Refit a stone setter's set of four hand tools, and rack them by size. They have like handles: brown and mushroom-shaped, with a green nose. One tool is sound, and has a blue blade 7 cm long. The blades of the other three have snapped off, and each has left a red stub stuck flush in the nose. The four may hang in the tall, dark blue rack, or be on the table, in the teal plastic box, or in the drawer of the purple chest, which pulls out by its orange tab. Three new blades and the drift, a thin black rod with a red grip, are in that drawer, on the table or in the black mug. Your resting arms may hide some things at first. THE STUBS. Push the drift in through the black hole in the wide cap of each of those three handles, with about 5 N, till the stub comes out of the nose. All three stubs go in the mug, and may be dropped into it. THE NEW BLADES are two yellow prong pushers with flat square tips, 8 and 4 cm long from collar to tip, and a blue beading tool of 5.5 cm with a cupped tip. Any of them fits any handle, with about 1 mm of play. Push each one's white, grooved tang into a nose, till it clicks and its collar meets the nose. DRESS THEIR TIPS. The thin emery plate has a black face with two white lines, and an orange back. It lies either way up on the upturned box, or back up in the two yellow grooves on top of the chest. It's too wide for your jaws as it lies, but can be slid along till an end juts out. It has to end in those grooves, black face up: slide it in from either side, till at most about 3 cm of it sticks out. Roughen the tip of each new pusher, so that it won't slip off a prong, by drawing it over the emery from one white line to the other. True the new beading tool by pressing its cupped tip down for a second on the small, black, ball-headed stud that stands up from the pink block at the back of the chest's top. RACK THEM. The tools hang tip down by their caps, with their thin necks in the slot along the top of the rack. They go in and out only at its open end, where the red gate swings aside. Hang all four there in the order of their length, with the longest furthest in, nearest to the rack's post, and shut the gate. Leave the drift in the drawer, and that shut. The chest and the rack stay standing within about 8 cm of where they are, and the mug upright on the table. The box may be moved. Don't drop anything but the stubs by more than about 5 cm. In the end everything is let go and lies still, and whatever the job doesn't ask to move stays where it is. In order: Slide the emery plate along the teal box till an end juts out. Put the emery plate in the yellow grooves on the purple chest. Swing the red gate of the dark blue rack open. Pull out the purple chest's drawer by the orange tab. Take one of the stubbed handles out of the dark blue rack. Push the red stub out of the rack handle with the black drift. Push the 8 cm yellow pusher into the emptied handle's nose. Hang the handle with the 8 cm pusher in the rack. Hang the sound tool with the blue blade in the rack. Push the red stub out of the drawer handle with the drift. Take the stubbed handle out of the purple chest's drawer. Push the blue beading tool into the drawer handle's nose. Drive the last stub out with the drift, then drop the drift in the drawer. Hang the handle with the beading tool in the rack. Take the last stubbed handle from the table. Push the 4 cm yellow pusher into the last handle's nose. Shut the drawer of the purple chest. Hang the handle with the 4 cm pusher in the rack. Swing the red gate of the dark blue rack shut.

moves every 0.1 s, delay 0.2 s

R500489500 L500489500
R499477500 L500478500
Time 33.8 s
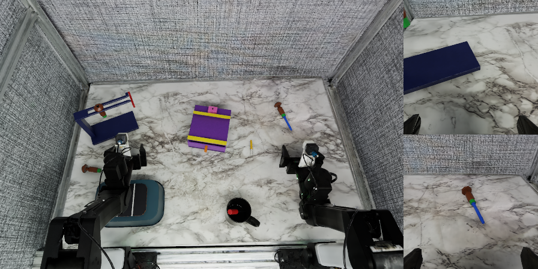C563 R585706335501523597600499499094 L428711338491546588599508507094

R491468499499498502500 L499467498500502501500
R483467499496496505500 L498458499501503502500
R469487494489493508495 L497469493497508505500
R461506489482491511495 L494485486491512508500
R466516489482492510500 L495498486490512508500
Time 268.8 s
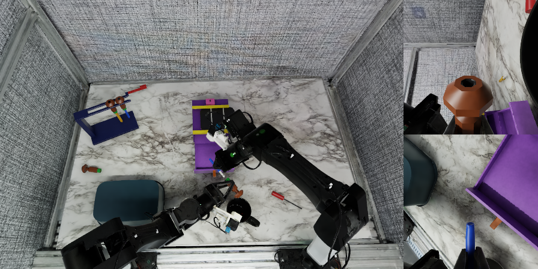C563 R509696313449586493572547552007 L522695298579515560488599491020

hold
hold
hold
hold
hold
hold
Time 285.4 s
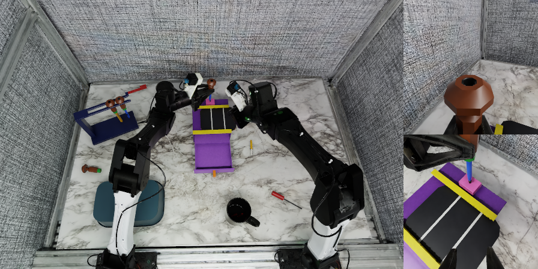C563 R525693366454570554576500565028 L507687387591503542542503409019

L501509500
L501509500497500500490
L501509500497500500490
L501509500497500500490
L501509500496500500490
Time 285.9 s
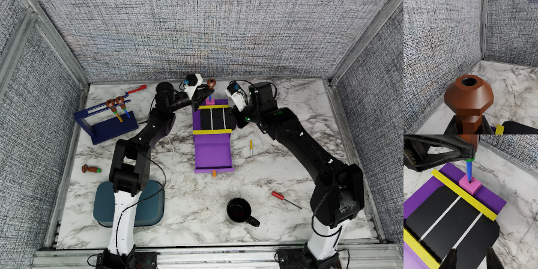C563 R525693366454570554576500565028 L507687388591502542542505409019

L501509500496500500490
L501509500496500500490
L501509500496500500490
L501509500496500501490
L501508500496500501490
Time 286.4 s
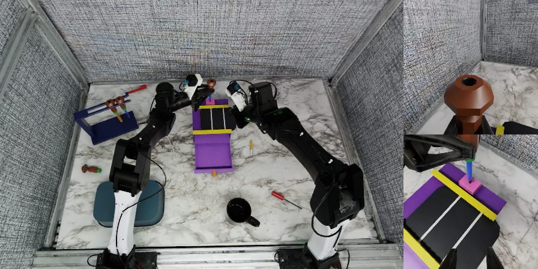C563 R525693366454570554576500565028 L507687388591501542542505409019

L501508500496500501490
L500508500496500501490
L500508500497500501490
L500508500497500501490
L500507500497500501490
L500507500
L500507500
L500507500
L500506500
L500506500
L500506500
L500506500
L500506500
L500506500
L500506500
L500506500
L500495500
L500484500
L500485500
L500486499
L500485499
L499485499
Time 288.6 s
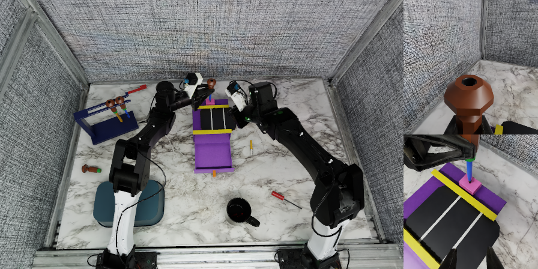C563 R525693366454570554576500565028 L507687388591503542542502409019

L499485499
L500485499
L500486499
L500486499503500499490
L500486499504500499490
